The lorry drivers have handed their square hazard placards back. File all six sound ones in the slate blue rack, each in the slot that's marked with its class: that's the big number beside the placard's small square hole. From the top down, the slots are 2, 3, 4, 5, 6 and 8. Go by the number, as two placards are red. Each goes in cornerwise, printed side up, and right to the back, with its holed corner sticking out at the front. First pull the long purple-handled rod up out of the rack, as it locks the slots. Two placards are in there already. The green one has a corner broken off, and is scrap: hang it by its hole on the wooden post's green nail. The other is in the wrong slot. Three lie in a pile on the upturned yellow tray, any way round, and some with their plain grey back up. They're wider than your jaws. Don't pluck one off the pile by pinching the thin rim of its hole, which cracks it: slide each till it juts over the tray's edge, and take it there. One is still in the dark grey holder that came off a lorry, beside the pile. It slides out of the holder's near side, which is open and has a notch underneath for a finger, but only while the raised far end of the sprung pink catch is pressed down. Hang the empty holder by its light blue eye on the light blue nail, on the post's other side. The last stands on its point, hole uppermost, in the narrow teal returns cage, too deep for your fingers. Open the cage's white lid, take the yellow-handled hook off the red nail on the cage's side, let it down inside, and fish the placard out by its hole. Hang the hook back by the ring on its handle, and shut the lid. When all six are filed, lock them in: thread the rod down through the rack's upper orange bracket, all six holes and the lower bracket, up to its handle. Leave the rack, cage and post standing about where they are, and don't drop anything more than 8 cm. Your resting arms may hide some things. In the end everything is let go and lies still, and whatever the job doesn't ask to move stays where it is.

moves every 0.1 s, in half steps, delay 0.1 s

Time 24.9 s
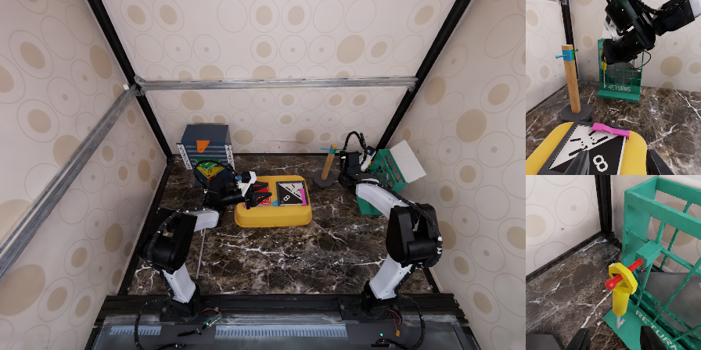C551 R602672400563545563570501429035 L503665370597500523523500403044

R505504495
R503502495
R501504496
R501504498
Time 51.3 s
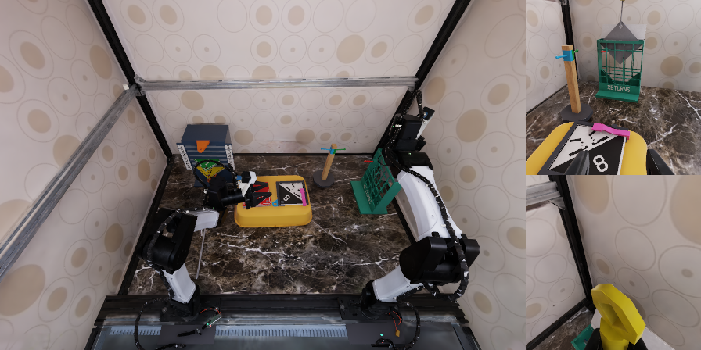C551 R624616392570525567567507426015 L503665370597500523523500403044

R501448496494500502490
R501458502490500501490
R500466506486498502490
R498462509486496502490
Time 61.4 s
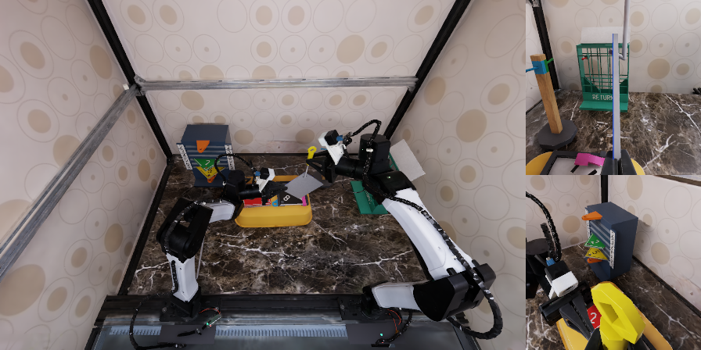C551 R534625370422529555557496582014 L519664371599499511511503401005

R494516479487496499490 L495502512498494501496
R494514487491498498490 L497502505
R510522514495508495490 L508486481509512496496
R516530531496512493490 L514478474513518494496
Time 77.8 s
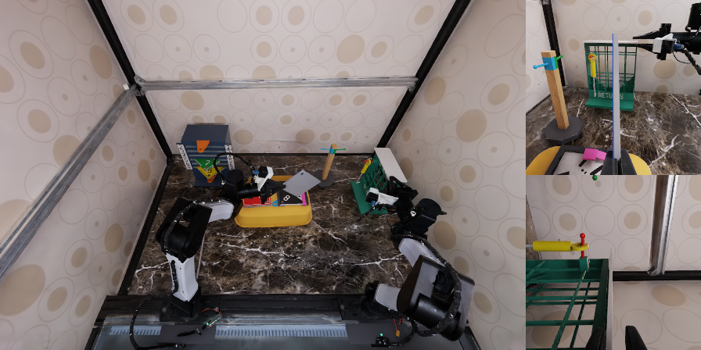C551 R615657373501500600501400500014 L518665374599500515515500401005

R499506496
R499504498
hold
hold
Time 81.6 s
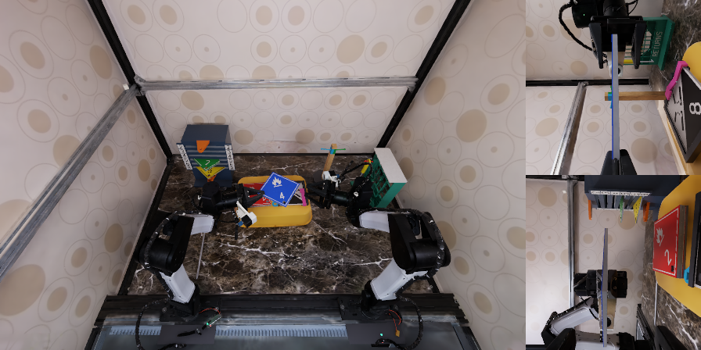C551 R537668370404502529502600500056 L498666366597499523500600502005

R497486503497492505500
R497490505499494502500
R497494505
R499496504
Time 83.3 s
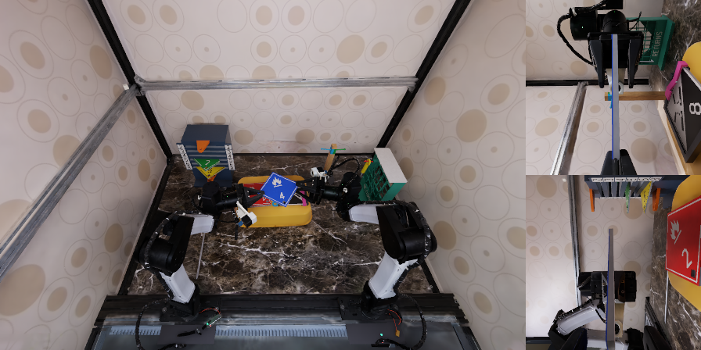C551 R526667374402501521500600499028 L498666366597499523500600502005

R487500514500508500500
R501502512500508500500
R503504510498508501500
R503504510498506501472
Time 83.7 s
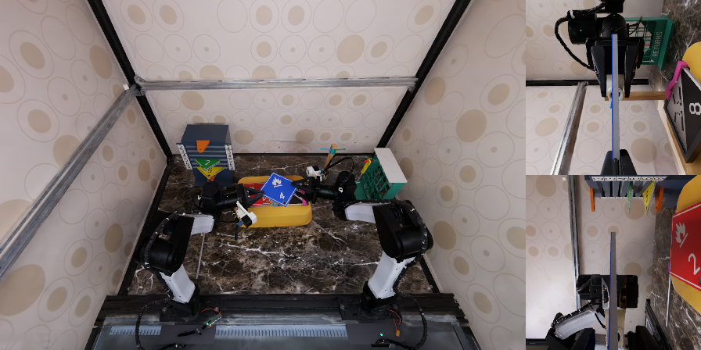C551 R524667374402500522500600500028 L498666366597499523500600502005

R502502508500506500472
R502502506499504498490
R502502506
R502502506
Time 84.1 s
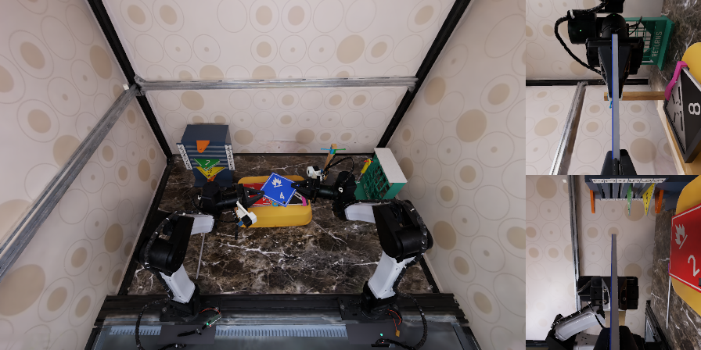C551 R524667375403500523500600500005 L498666366597499523500600501005

R502502506
R502502506
R502502506
R501502504
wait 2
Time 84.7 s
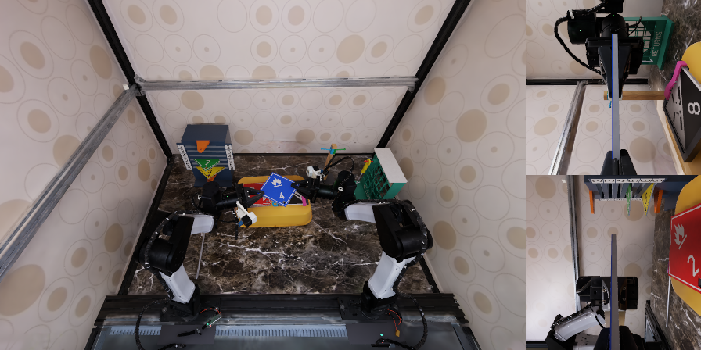C551 R524667375403501522501600499005 L498667366597499523500600501005

R503502503
hold
hold
L502498499502500501526
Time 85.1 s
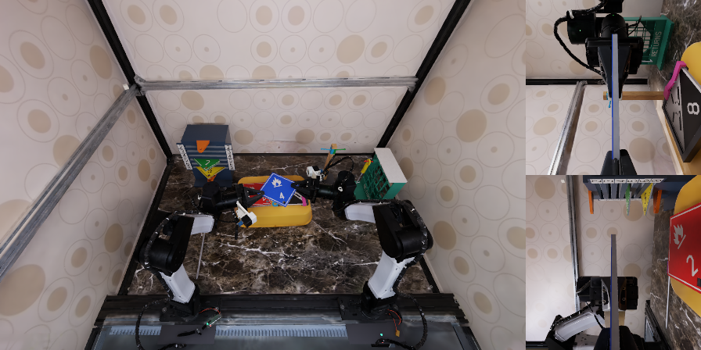C551 R524667375403501523501600499005 L498667366597500523500600500005

L500498500502500501526
L500498500502500499518
R496492486501492504496
R495492483501490504496
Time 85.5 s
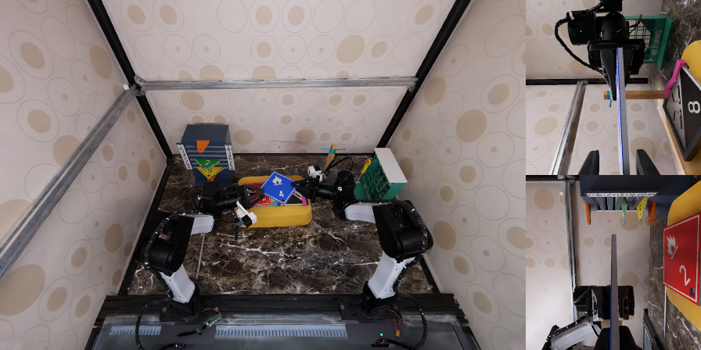C551 R525668378404503528502600498005 L498666367597499523500600502029

R495492483501490504496
R496492485501492504496 L488500493498502501506
R496494486501492502496 L476502488498504501506
R497498490 L449502487498502501518
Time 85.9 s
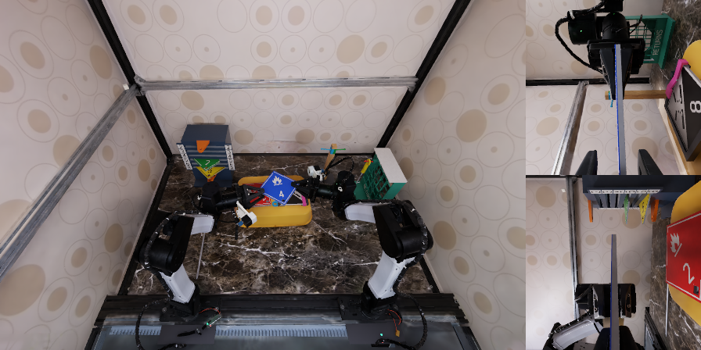C551 R524667376403501526501600499005 L497666366597499523500600502035

R500500494 L424502487498496501515
R503498505501522502496 L432498479498468501513
R507498513502548501496 L456498468498442499506
R514494505501584502496 L493496448498422499500
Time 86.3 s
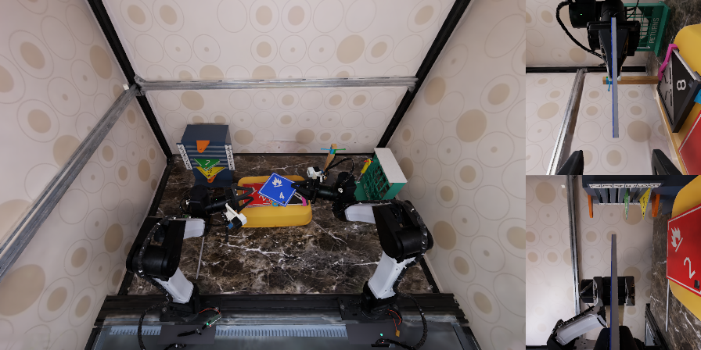C551 R525670375405502530501600496005 L486667363593500536500600501055

R516478498505610503496 L511496447498408499500
R522470488509624502496 L516498459497424497500
R535472491509632504496 L506504478495442497500
R540480494505630503496 L487516512492458502500
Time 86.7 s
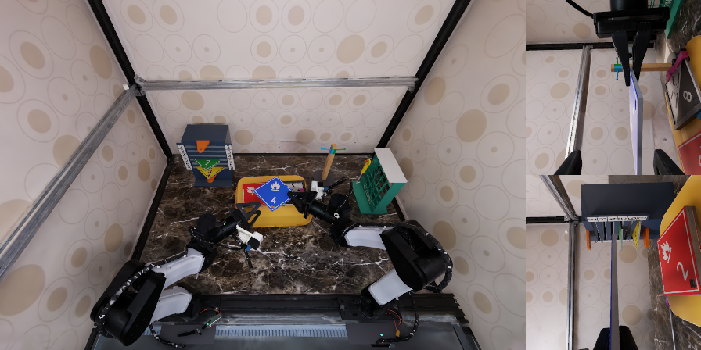C551 R519669366425502566501600497005 L494663348581496559502600504055

R542490487503626503496 L480522520491470504500
R533490485501600502496 L482516517495480503500
R530490488502576501496 L489510507496490501500
R538492504502556501496 L494508502
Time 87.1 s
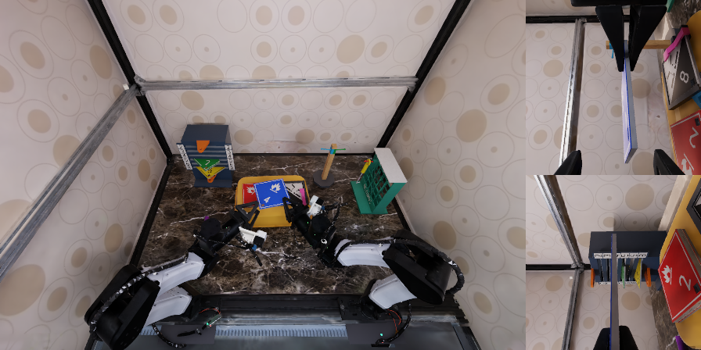C551 R516668359455502589501600498005 L492665351573499568500600501055

R539490521502540501496 L498508499
R528490521502526501496 L498506499
R517488516502516501496
R507490513502512499496
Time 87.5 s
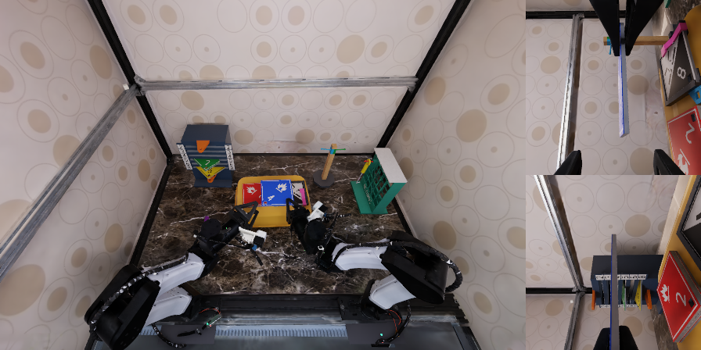C551 R520668360467501594500600498005 L491666351572500569500600501055

R505490511502510499496
R503494510501506498496
R503500505
hold
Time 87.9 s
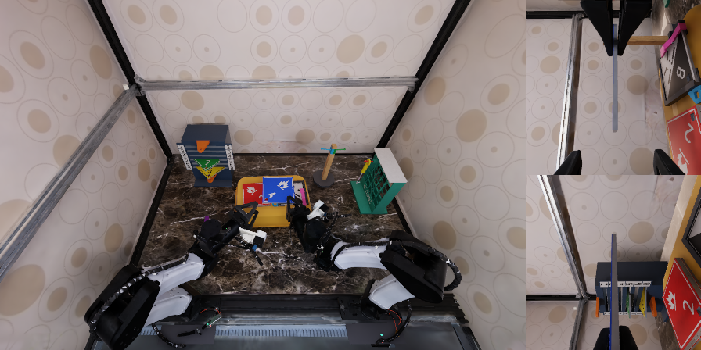C551 R521667361471500596499600499005 L491666351572500569500600501055

hold
hold
hold
L505496505502500499500
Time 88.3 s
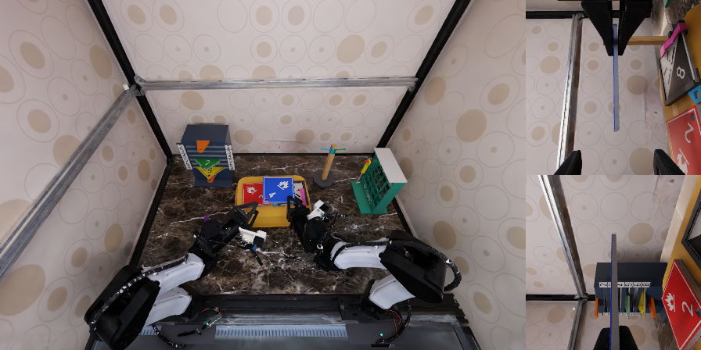C551 R521667361471500596500600500005 L491666351572500569500600500055

L511492511
L526494526
L537490540504502499500
L542482549507500496490
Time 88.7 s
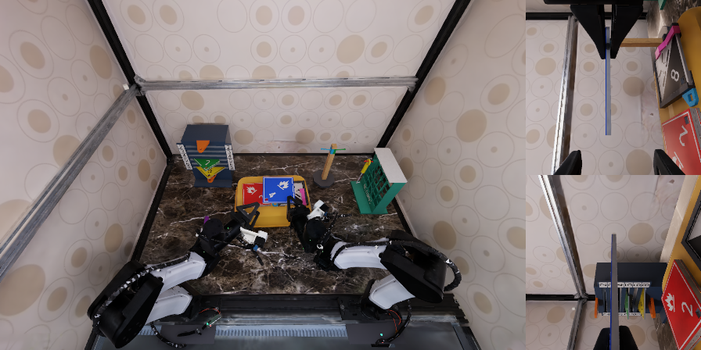C551 R521667361471500596500600500005 L494669353573504568498600497055

L539472548511500495490
L537470540511500495477
L535470538509500496482
L524472527509498496491
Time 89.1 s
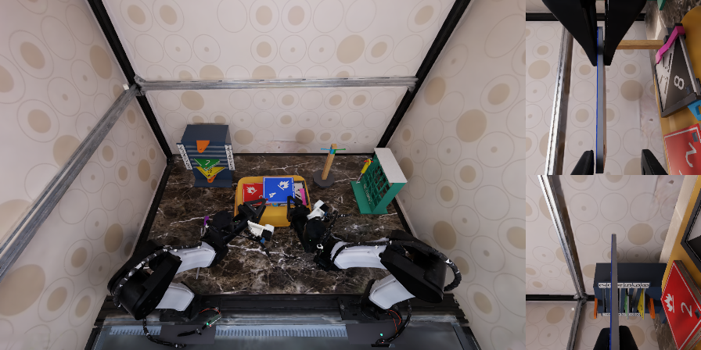C551 R521667361471501596500600500005 L500669359573503568498600498028

L515478519507498496500
L507482511506498498500
L505484511506498498500
L505484511506498498472
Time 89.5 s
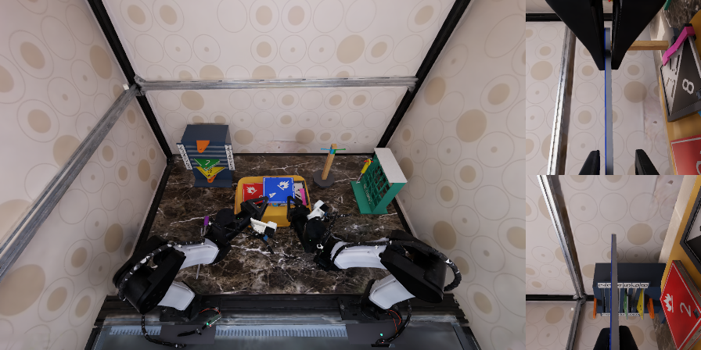C551 R521667361471501596500600499005 L501668360573502568499600499028

L507484511506498498472
L506486509506500498491
R498498499 L504492507
R495498497 L502492506
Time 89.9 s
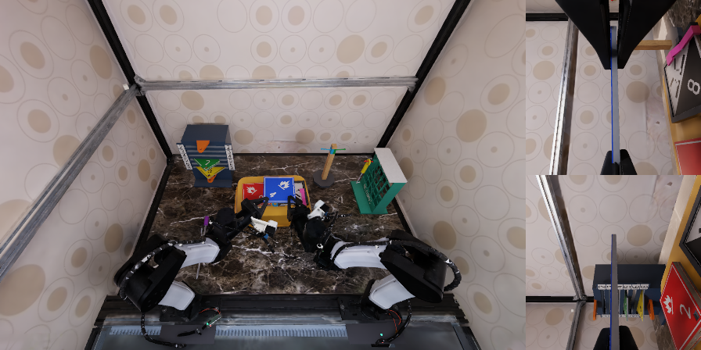C551 R521667362472501596500600499005 L501667361573500568499600500005

R497498497 L501492504
L499494502
R497500497 L499494502
R497500497 L499494502
R497500497 L499496502
R498500499 L498496501
R495500497 L498496501
R495500497 L498496501
R497500497
R496502499
R498502499
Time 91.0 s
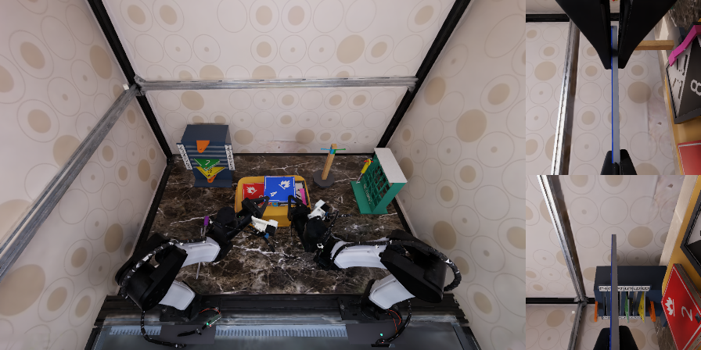C551 R522667362473500596500600500005 L502667361573500568499600501005

R498502499
R496502499
R498502499
R498502499500500500526
R498502499500500500526
R498502501498500501518
R508502508 L499504498
R510500508 L499506498
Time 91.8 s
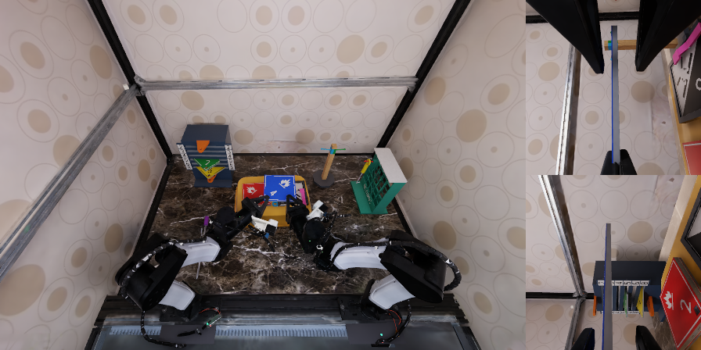C551 R520667361471501596502600499029 L502666361573498568499600503005

R508498506 L501506498
R516498490499504504500 L501506498
R522498474501506504500 L499506498
R529498445501506498500 L500506500
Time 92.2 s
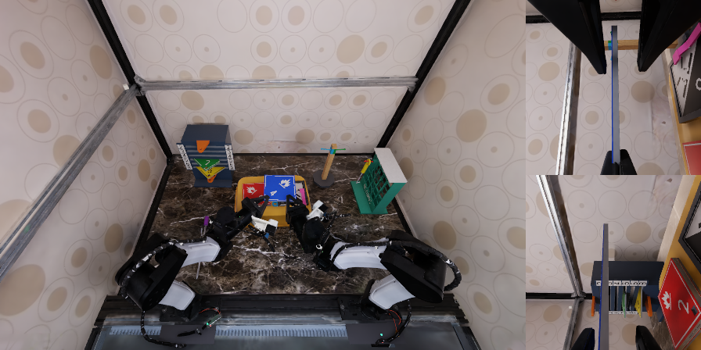C551 R520667360471501596501600499029 L502666361573498568499600503005

R535502422502504493500 L500506500
R532500425511502470505 L474508503496488499496
R532504442518500450505 L448510507496474499496
R527508468527500421511 L403514509496456501496
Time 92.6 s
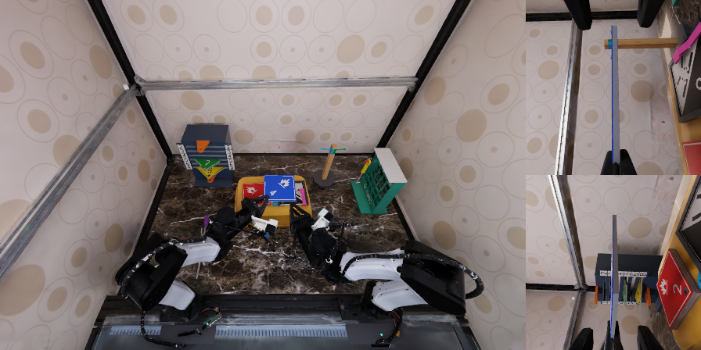C551 R523666349468500595509599504033 L500666362571498571500600502005

R523510484534498400509 L366518511496442501496
R517508495540496386513 L344522514496434501496
R515510500544492377509 L340526513494430502496
R515512502547492372510 L342530511494432502496
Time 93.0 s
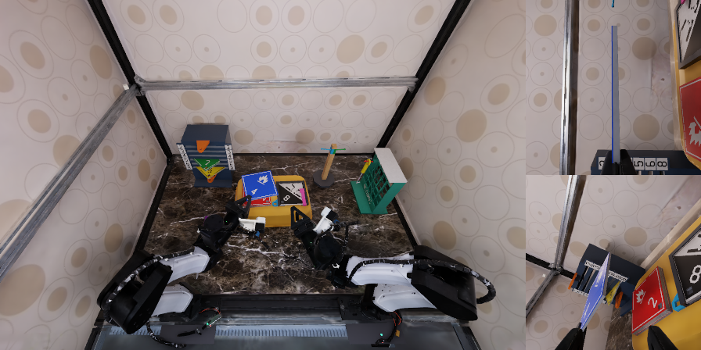C551 R525666348467499594554582520050 L479666363547497588500600503005

R511510501549490371506 L341530509494432502496
R508510500549488371500 L342530506494432500496
R508510500551488373500 L344528504494432500496
R508510500554488374500 L352524502494436500496
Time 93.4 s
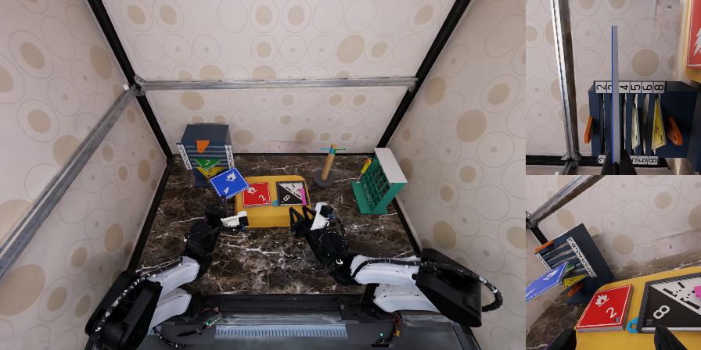C551 R527665350462499593588531536055 L455667365513497599500600503005

R508514498556488374500 L357524500494440500496
R506512498556488376500 L392524499494454502496
R507508496559488377500 L425526497494468502496
R507506496561488380500 L462524496494484502496
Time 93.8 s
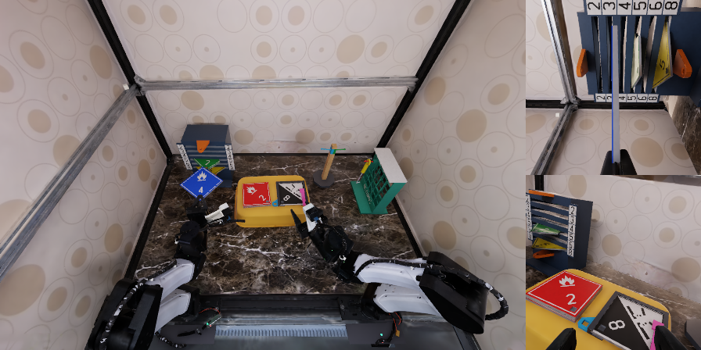C551 R529666351457499590585466540055 L436669366486498599500600502005

R508508498561488380500 L480518495496492501496
R508510498564488382500 L490510494
R508508498564488384500 L494510493
R507506496562488391500 L494510493
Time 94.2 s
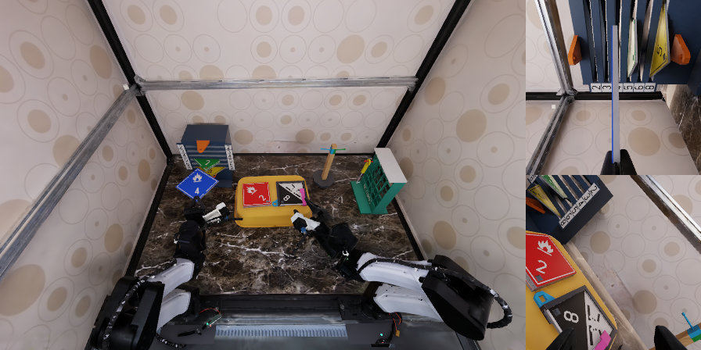C551 R531666353452499588548416526055 L434670366483499599500600501005

R507506496559488395500 L494510493
R507506496546492422500 L495508495
R507504496533494446500 L497502497
R504504493518496468500
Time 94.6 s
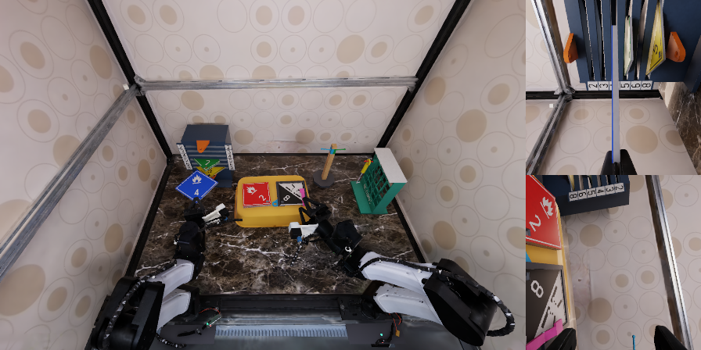C551 R532666354448500585507400504055 L433671365483500598499600500005

R504504493510498483500
R504502493506498492500
R505502495
R505502495
